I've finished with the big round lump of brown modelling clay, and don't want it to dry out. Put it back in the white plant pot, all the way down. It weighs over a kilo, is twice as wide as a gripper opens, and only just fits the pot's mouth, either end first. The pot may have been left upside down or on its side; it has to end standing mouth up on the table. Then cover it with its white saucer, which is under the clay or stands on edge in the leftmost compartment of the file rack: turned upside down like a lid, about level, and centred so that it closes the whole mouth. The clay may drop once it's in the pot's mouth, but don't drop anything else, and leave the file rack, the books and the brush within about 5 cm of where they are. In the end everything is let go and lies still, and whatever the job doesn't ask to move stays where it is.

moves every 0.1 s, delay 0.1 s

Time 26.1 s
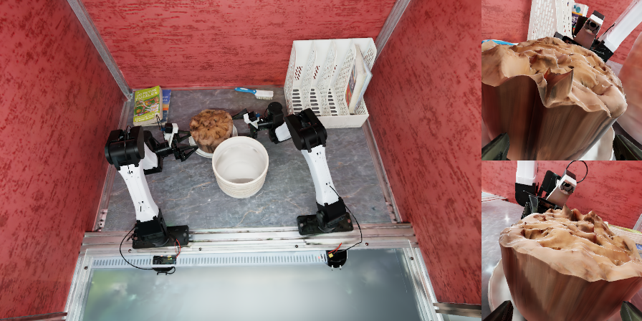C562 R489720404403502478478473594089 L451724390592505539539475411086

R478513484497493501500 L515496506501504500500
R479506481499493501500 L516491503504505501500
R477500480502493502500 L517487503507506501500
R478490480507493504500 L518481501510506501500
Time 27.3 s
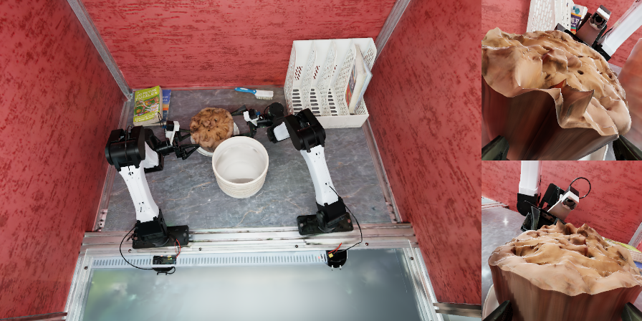C562 R488713403403498476478466592089 L453720390592505538538473411086

R485444482511495504500 L525428498522509502500
R487446483509496504500 L526426498521509502500
R489447484507497503500 L527423499520509502500
R487458485506497503500 L525431499520509502500
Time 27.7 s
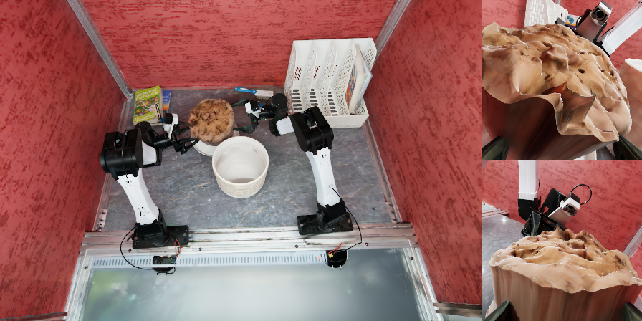C562 R489699402403497475478462590089 L455708391593505537537476410086

R489449486507497503500 L526421500522509501500
R486459485507497503500 L523432499522508501500
R488452485507497503500 L525423498522508501500
R486459484507497503500 L523429497523508501500
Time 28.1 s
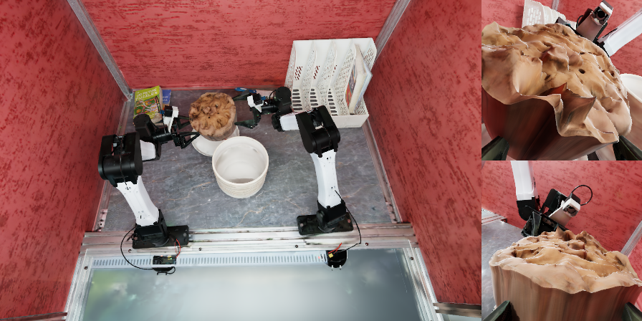C562 R491690402403497476479463590089 L457700392593505535535474410087

R489449484508498503500 L525417497524508501500
R487457484508497503500 L523425497525508501500
R485466484508497503500 L522433496524507502500
R487458484508497503500 L523424495525507501500
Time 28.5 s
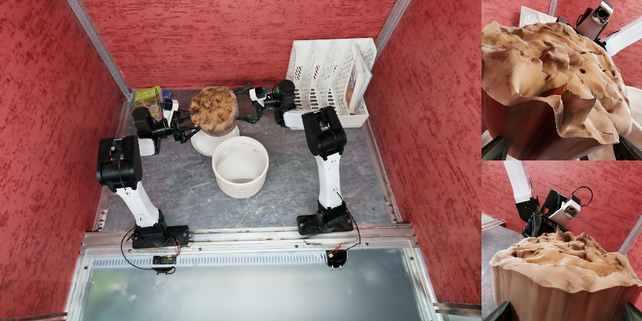C562 R493682402403498478480463591089 L459693393594505534534474410087

R485465485507497503500 L522430495524507501500
R485466485509496504500 L521432495525506501500
R486453484510497504500 L523419494527507501500
R485458484510496504500 L521424493526506501500
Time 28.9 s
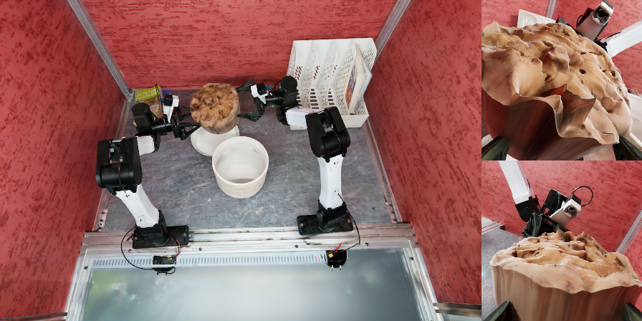C562 R494678403402498479481465592089 L460689393594505532532472410087

R485460483511496504500 L521427493527506501500
R487450479512496504500 L524418488528507501500
R487458479510496503500 L523425488526506501500
R486462480510495503500 L522429489526506501500
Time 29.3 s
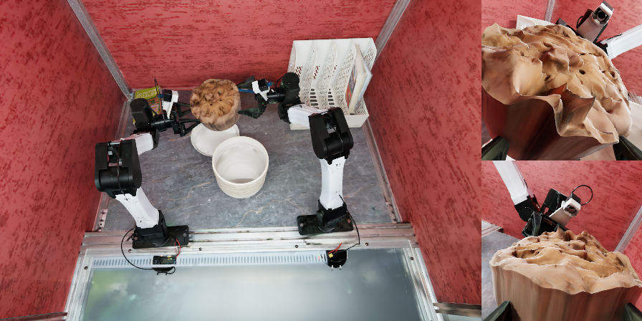C562 R495673403402498480482465592089 L461683394595505531532472409087

R488453477511496504500 L524419486527506500500
R487460479510495503500 L523426487526506500500
R486464479510495503500 L522429487526506500500
R490459470510496504500 L525423478527506500500
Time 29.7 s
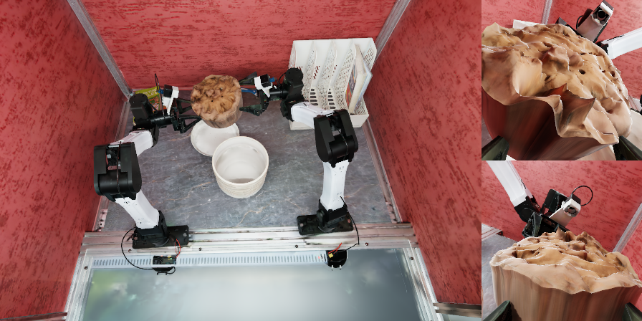C562 R497668402402498481483465592089 L462678393595504530530472409087

R488464471510495504500 L524427479527506500500
R487467473510495504500 L523430480527506500500
R491464468510496503500 L526425475527506500500
R489472471508496503500 L524430478525505500500
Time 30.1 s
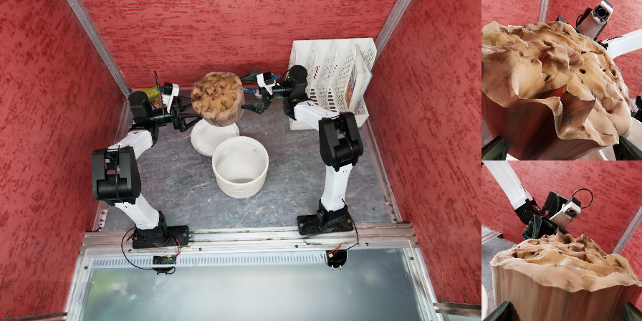C562 R498662399402497481484463591089 L464674391596504529529473408087

R488475473508496503500 L523433479526505500500
R490476464509496503500 L524433471527506499500
R489483468508496503500 L522438474526505499500
R492482457507496502500 L525437463526506499500
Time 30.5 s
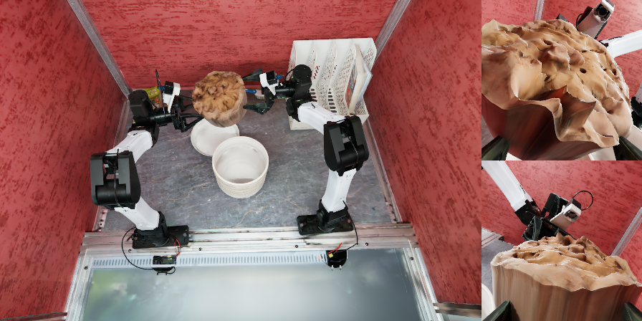C562 R501658396401497483486463592089 L466670388596504527527473408087

R489483463508494502500 L523441467526505499500
R487486468507494502500 L521446471525505499500
R489489463507494502500 L522448466524505498500
R493493452506495502500 L525451456523506498500
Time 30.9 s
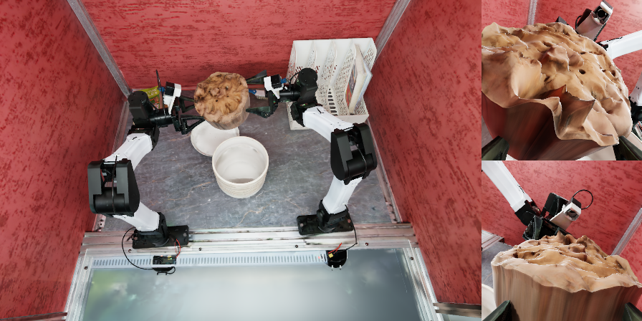C562 R503655390401497485487462591089 L468667384597503525525475407087

R493492453507495502500 L525450457524506498500
R496487450509495503500 L525447454526507497500
R497490449510496503500 L524449453527506497500
R495496456508496502500 L521454458525505497500
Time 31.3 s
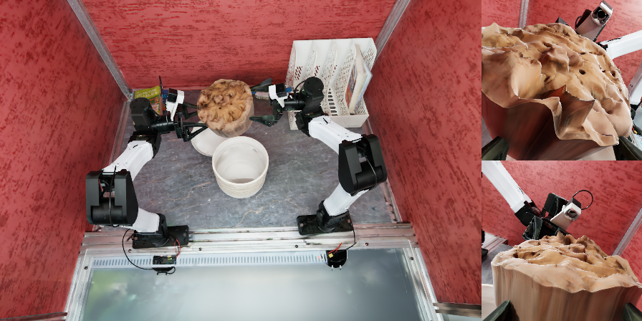C562 R507656379401496488490463592089 L472667374597503522522473406087

R497496455508496502500 L521454456526505496500
R499496454508497502500 L520454456526505495500
R498499459507497502500 L518456460525505495500
R500499458508497502500 L517456459525505495500
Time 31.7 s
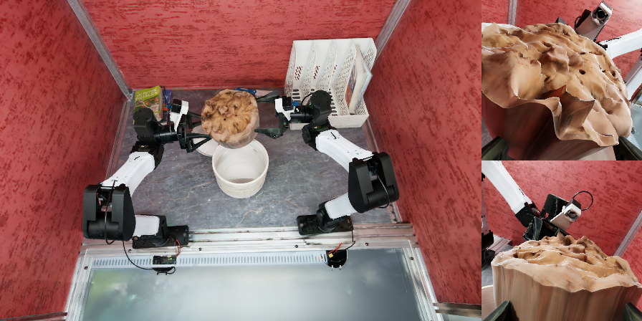C562 R511656370401496490492463593089 L476668366598503519519473406087

R501501458508498502500 L516455459526504494500
R503506455507498501500 L517460454526503493500
R504507455508498501500 L516461453526503493500
R503509461508498501500 L514463459526503492500
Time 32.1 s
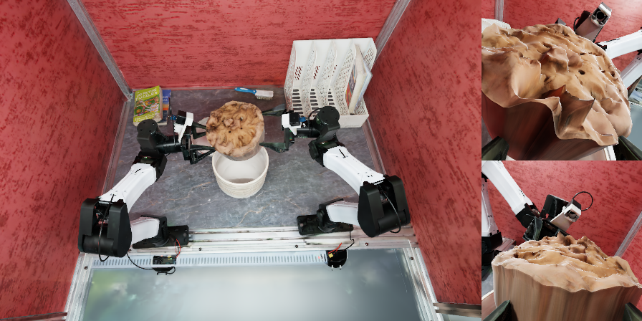C562 R515658359400495493495463593089 L480670356599502516516473405087

R502512467507498501500 L512464465526502492500
R499516476506498501500 L510468473526501491500
R497518483506497501500 L508470479526500491500
R495518489507497501500 L506470486527500491500
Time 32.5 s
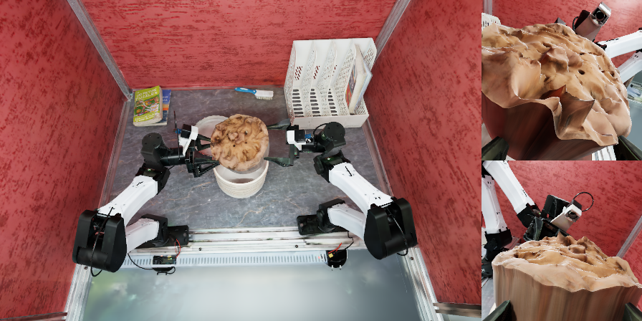C562 R518664350400495494497463593089 L483675348599503514514472405087

R494517493508496502500 L505469490528500491500
R493515495510496502500 L505468493529501491500
R493515495510496503500 L506470494529501491500
R493514494510496503500 L506469494530502490500
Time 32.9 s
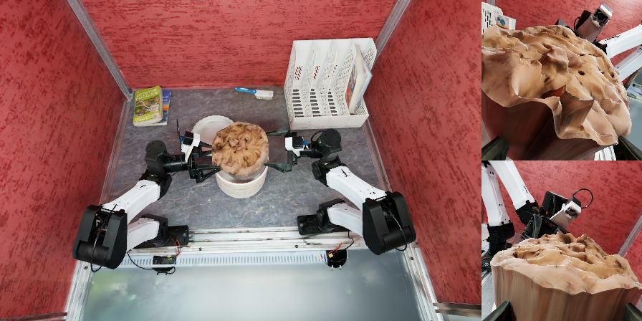C562 R518672350400496495496465594089 L483683347599504516517470406087

R493512494511496503500 L506468494531502490500
R493511493512496503500 L507467494532503490500
R493509493512496503500 L507466495532503490500
R494509493510496502500 L507467494530503491500
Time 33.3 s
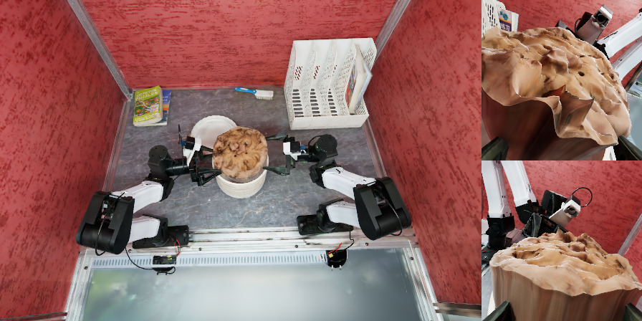C562 R518680351400496495497464593089 L482689347598503517517471406087

R493510493507496502500 L508470493526504492500
R495511493502496500500 L506475493520503494500
R497513494497497499500 L504479493515503495500
R503517497491499497500 L498488496507501498500
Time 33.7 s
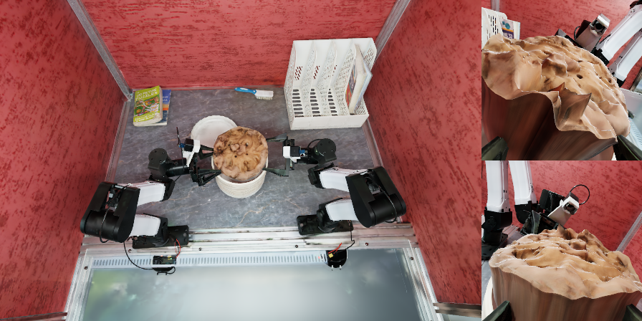C562 R518682351400495496499459591089 L482690348598500519518478404087

R507522499486500496500 L493494498502499499500
R508522499485500496500 L493496498501499500500
R511517498486500496500 L489493498499498500500
R512506500491500498500 L487490498
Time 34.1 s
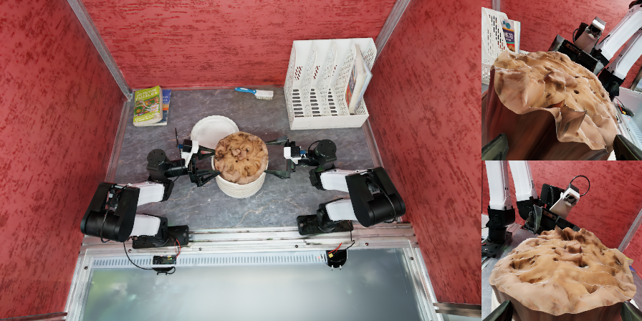C562 R520686351400497496497467594089 L481690347598500519519478404087

R514502500492501498500 L486489498499498500500
R512502499493500498500 L486490501499497500500
R508503498493499499500 L490492502499496500500
R509501499494499499500 L489489503500497500500
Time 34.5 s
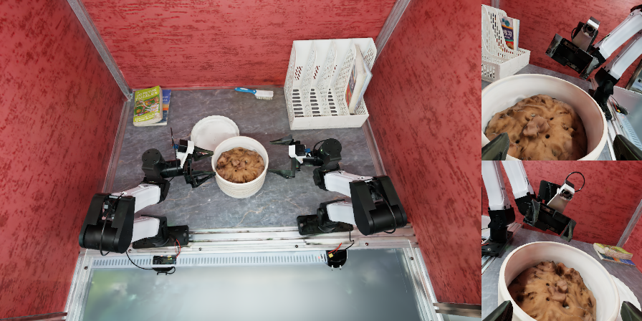C562 R524685351400498498499469595089 L477689346598501518518475405087

R511498500494499499500 L487485503501496499500
R509498500496499499500 L488485504503496499500
R504498499497499500500 L493486504504497499500
R501501500497498500500 L497489504503497499500
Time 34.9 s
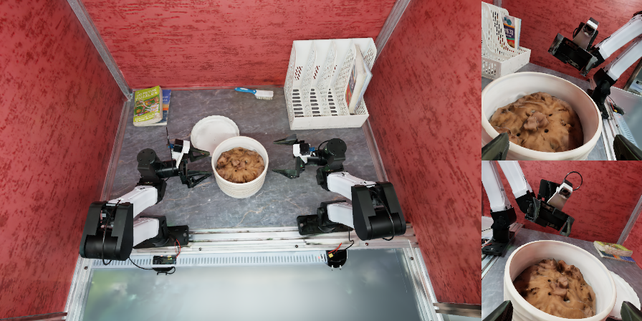C562 R527685351400499498498472596089 L474688345598502518518473405087

R500501502497499500500 L498489506503496499500
R500501502 L498489507504496499500
R500501503 L498489507504496499500
R500501503 L498489507505496500500
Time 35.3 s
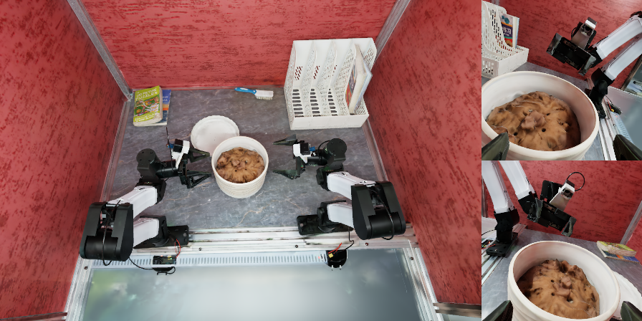C562 R527685350400499497497474596089 L474688344599502517517471406087

R500500503 L498490506505496500500
R500499502 L499492505504497500500
R500498501 L499498504
L500501503
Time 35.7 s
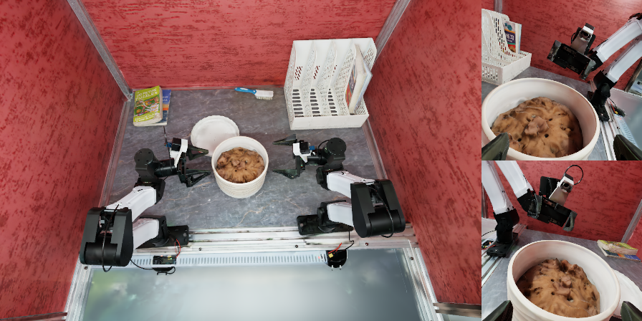C562 R527685351400499497497475597089 L474685345598501519519475405087

L500502502
hold
hold
hold
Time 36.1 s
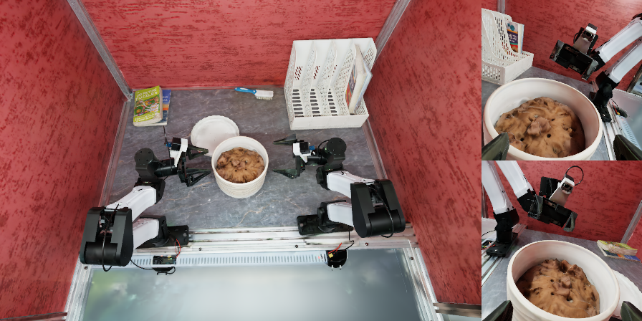C562 R527685351400499497497475597089 L474685346598501521520475405087

hold
hold
R502500502500502500500 L499502502498499500500
R503500503499503500500 L497504505495497500500
R505501507497505499500 L493509511490494501494
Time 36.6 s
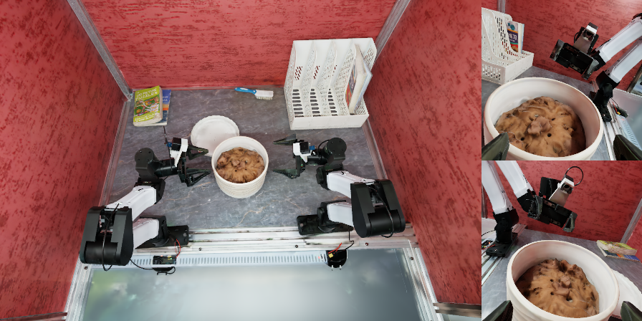C562 R527685351400499497498475597089 L473686346598501521520475405087

R507503509494507499500 L490513516485490502494
R509505512492509499500 L488518519480488502489
R510508514490511499500 L487521520478486503492
R511510514489511498500 L487523520477486503489
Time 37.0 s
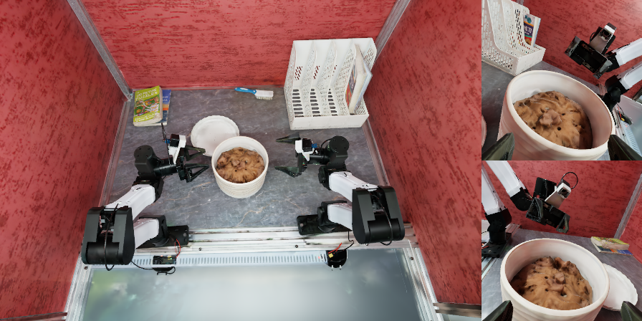C562 R530685354400500504504478598089 L470689351595506530530462412076

R512510514490512498500 L486524520477486503493
R513511512490512498500 L486525519476486503489
R513514511489512498500 L486527519475486503493
R512514509489511498500 L487527519475486503489
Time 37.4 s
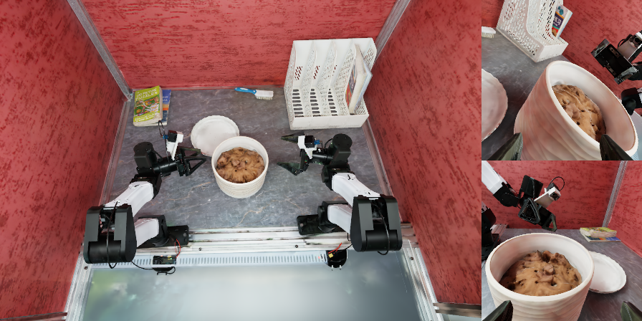C562 R533686359401502515515486598089 L466695358590516542543445428062

R512513507489511498500 L486526519475485503493
R509510505491508498500 L486526518474485503489
R507509504493506498500 L486525518474485503493
R504507502495503498500 L486526519474485503489
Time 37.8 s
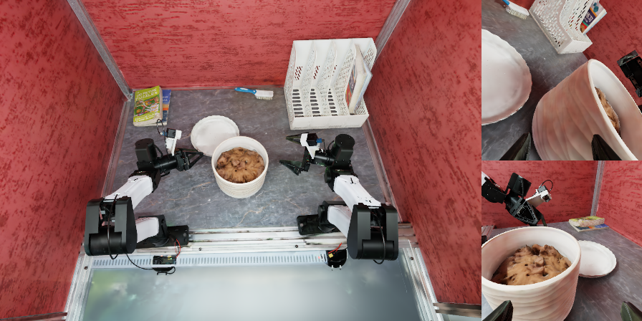C562 R537689361403506525525494597089 L462702364582529549554433449048

R502506501497502499500 L486527518474484503492
R500503499 L486527518474484503490
R500502499 L486526518474484503494
R500502498 L486525518474484503495
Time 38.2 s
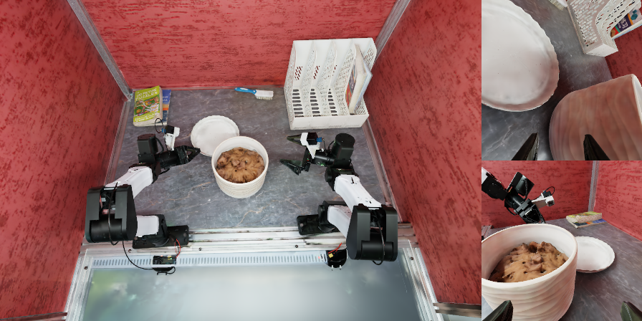C562 R538690362404508527527497596089 L457710370574544551562426475035

R499502498 L487526517474484503500
R500502499 L487527516474484502500
R500502499 L487528515474484502500
R499503499 L488527513475484502500
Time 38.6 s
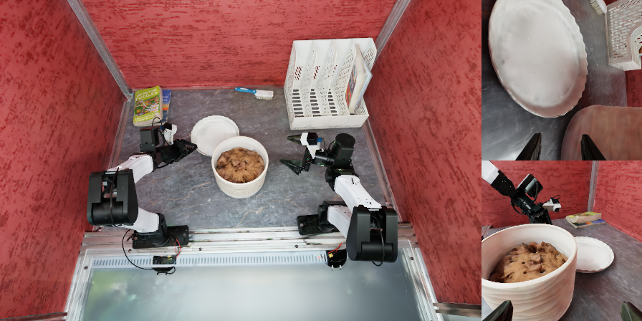C562 R538690362404508528528497596089 L453717378564558550566425502032

R499502499 L489524511477485502500
R499502499 L492519507480488501500
R500502499 L494517504483490501500
R500502499 L496515502485491501500
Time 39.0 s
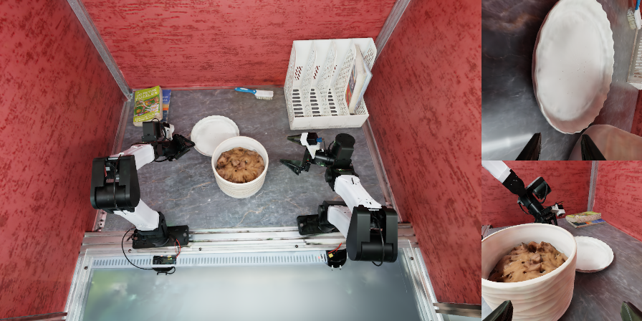C562 R538690362404508528528497596089 L449723383556569546566429525032

R500502499 L497514501487492500500
R500502499 L497512500488493500500
L498511500489494500500
L499510500489495500500
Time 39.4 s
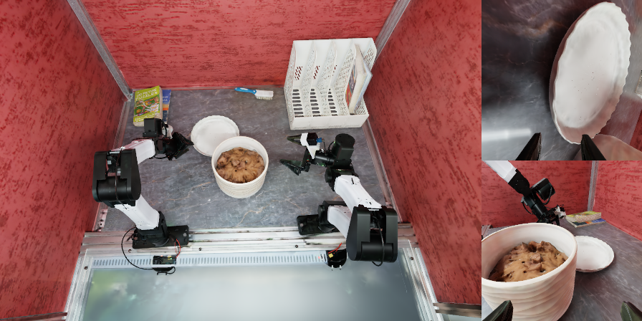C562 R538690362404508528528497596089 L447726385552574542565434537032

L499510500489495500500
L500509499491496499500
L501508496493497499500
L502506495494498499500
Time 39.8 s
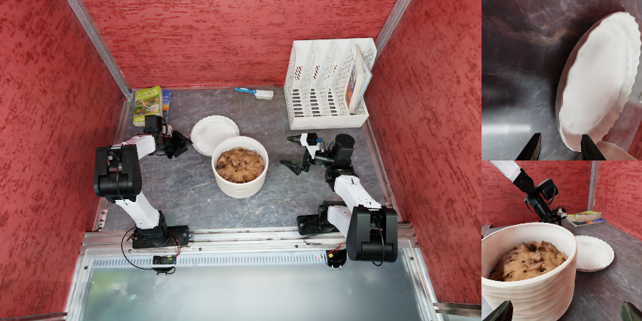C562 R538690362404508528528497596089 L445727386550577539564437543032

L503505495495498499500
L503504496496498499500
L503504496496499498500
L503504496497499498500
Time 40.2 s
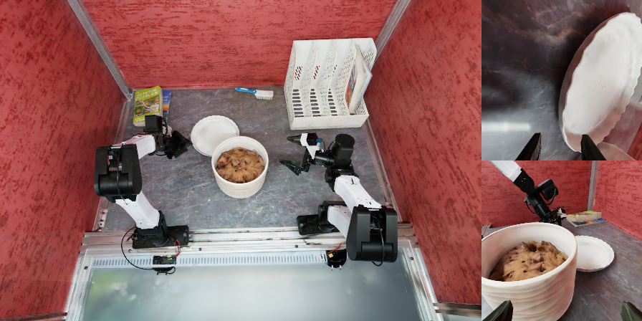C562 R538690362404508528528497596089 L445728386549578538563438546032

L502503497
L503501498
L502500498
L502500498
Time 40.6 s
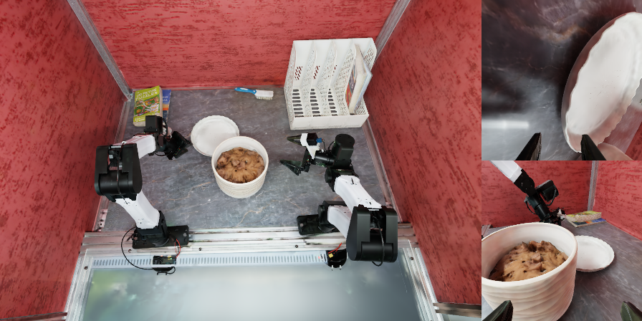C562 R538690362404508528528497596089 L445729386549579537562438548032

L502500498
L502500498
L501500499
hold
hold
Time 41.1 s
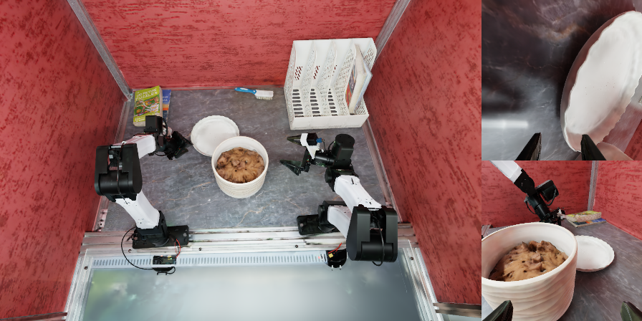C562 R538691362404508528528497596089 L445728386550578537562438547032

hold
L504504500
L507508502
L511513505500500501494
L513515508501499501494
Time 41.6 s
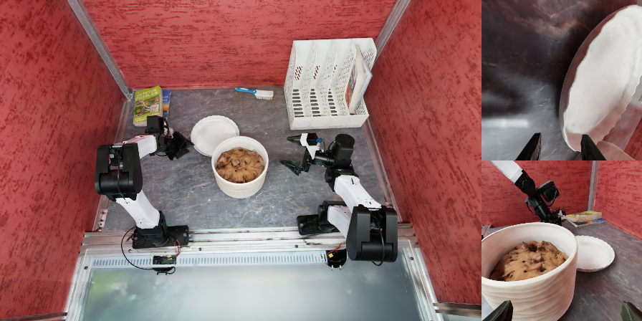C562 R538691362404508528528497596089 L447730385551578536562438547030

L510513510502499501491
L506511511502498502493
L502508512503497502491
L501507512503498502494
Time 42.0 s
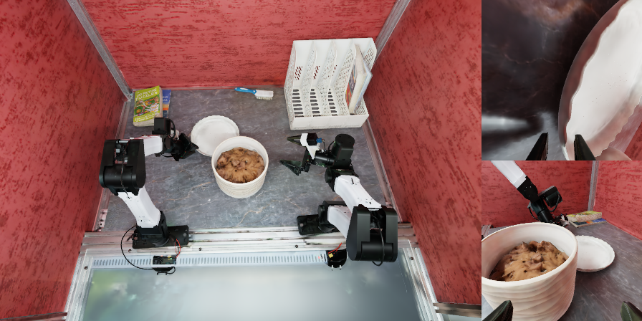C562 R538691362404508528528497596089 L451734386552578534562438548019

L500505511503498502492
L500505510503498502494
L499502509503498502494
L498502508503498502500
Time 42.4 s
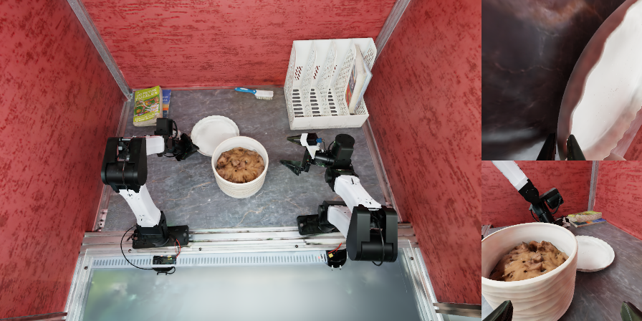C562 R538690362404508528528497596089 L453736387552578535562437548007

L497501506502498502500
L497500507503499502500
L497500507503499502500
L497500506503499502500
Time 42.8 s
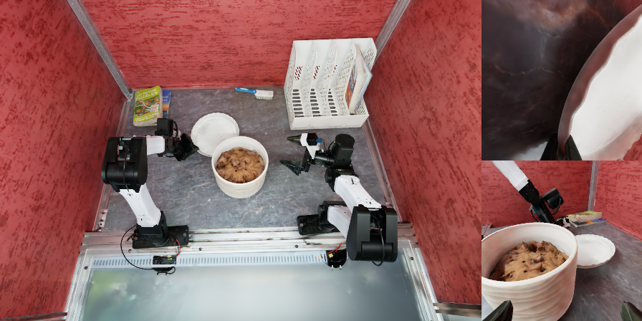C562 R538690362404508528528497596089 L452736388552578535562438548004

L497498506502499502496
L498496505
L498487504
L497478504
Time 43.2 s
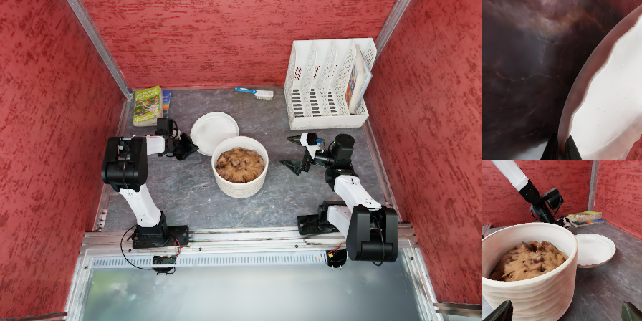C562 R538690362404508528528497596089 L452736388551578536562438548004

L496469504
L496460505
L498457506504501500498
L498460506504501499498
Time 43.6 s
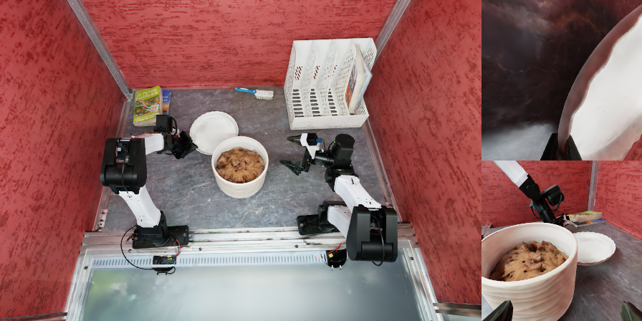C562 R538690362404508528528497596089 L452732388549580534562440550003

L498472503503501500498
L498480501
L498484502
L498483504504501499498
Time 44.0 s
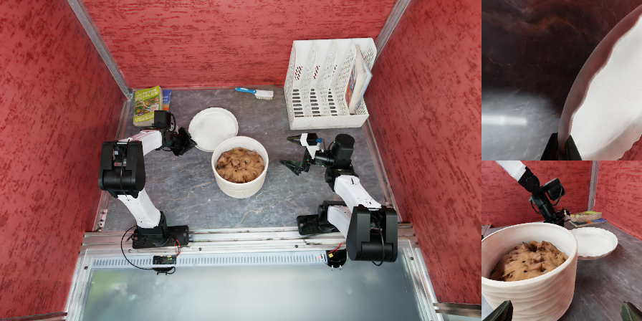C562 R538690362404508528528497596089 L452728388549580534562440550003

L498482506505501499498
L498482506505501499498
L499483506505501499498
L500487505504501499498
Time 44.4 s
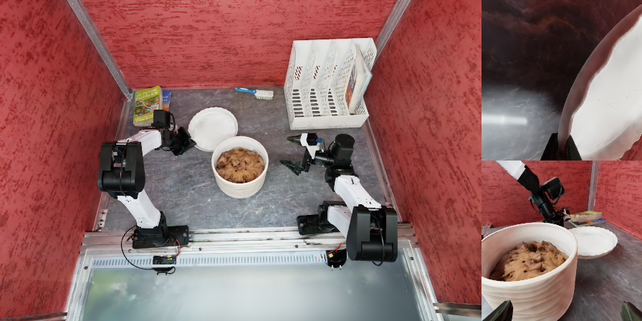C562 R538690362404508528528497596089 L451726389549580535563440549003

L501493502
hold
L501501498
hold
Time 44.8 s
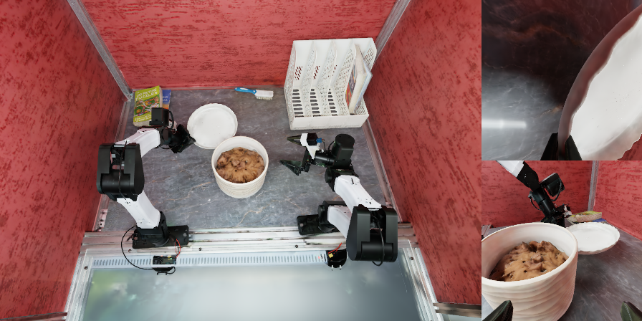C562 R538690362404508528528497596089 L451723390550579537563438547003

hold
hold
hold
L500498502502501501498
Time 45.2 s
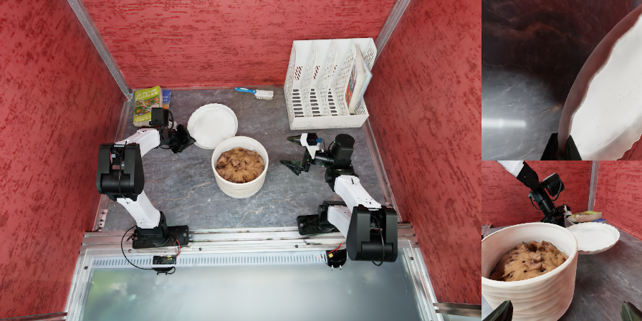C562 R538690362404508528528497596089 L451723390550578537563438547003

L500496503505502502498
L500488508511504504498
L501481512517506506498
L501474516522507508498
L502473517525508510498
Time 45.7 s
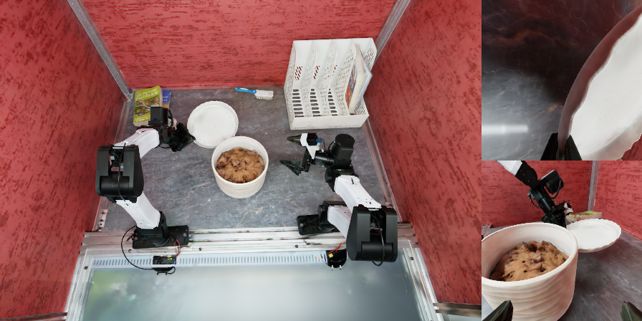C562 R538690362404508528528497596089 L451719391550576541566436539003

L502474516526508512498
L504476515526509513498
L505475515526509513498
L506473515527509513498
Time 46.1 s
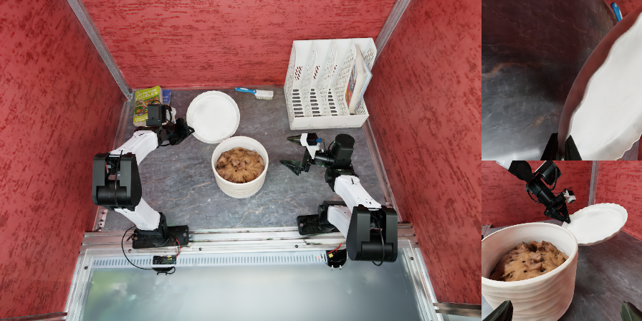C562 R538690362404508528528497596089 L451710395547570554574436518003

L507471514527508513498
L508470514528508513498
L509469513528508513498
L510469512528508513498
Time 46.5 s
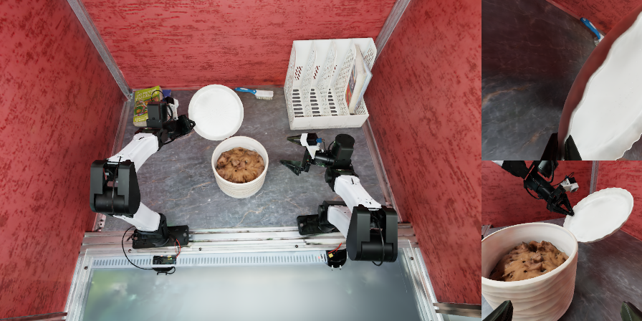C562 R538690362404508528528497596089 L454702397546561564582443496003

L512468510528508513498
L513467509528508513498
L515467507529508513498
L515467506529508513498
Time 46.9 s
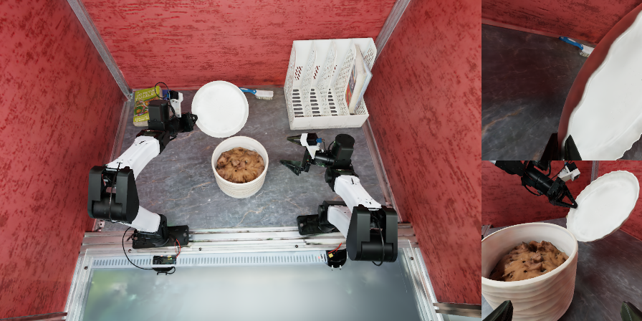C562 R538690362404508528528497596089 L458693399546551572587456476003

L517467503529508513498
L517466502529508512498
L519466500529508512498
L519466499529508512498
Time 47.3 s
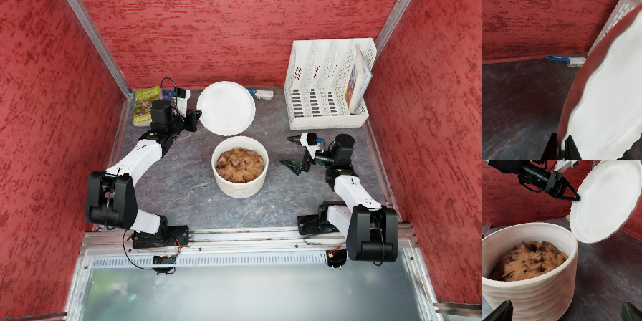C562 R538690362404508528528497596089 L464684398550539578587478455003

L520467497529508512498
L521468495529508512498
L521468493528508512498
L522469491528508512498
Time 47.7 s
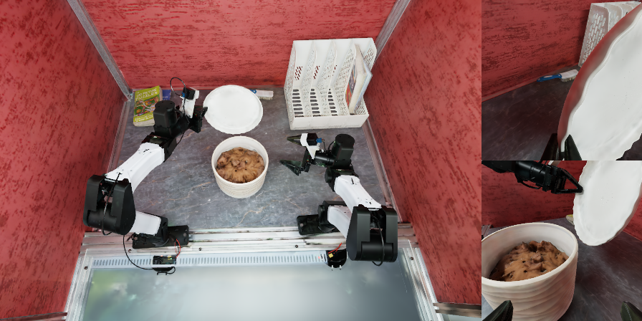C562 R538690362404508528528497596089 L471677396555528579582500442003

L522469489528508511498
L522471488528508511498
L521473486528508511498
L521474485528508511498
